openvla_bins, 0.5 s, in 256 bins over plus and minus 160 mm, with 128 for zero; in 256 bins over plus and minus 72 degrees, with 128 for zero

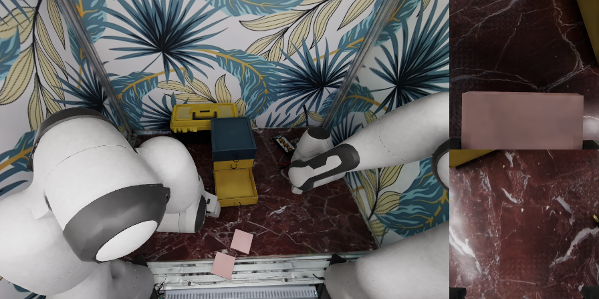R 302 123 869, 0 63 78, 28 -75 60, 78. L -119 258 840, -3 59 80, 97 20 -11, 74. Camera 872, 1 -63 -78

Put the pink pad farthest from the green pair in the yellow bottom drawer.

128 128 128 128 128 128 254 148 84 117 133 121 119 226
